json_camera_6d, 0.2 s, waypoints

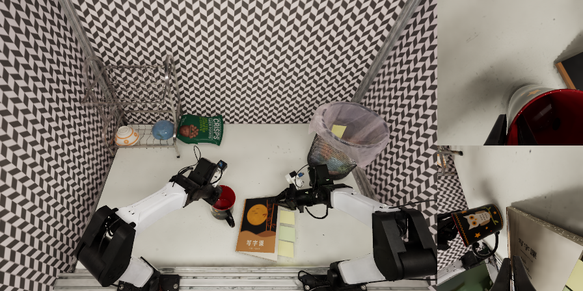R 212 208 854, -81 25 54, 55 64 53, 2. L -15 171 864, 33 20 92, 79 47 -39, 10. Camera 877, -1 -63 -77
{"right": {"position": [0.212, 0.208, 0.854], "rotation": [0.214, -0.729, 0.650, 0.553, 0.639, 0.534], "gripper": 0.002}, "left": {"position": [-0.015, 0.171, 0.864], "rotation": [0.515, -0.857, 0.007, 0.792, 0.473, -0.386], "gripper": 0.010}}

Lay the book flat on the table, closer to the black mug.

{"right": {"position": [0.214, 0.203, 0.857], "rotation": [0.233, -0.739, 0.633, 0.565, 0.632, 0.531], "gripper": 0.000}, "left": {"position": [-0.013, 0.170, 0.863], "rotation": [0.510, -0.860, 0.000, 0.791, 0.469, -0.393], "gripper": 0.000}}
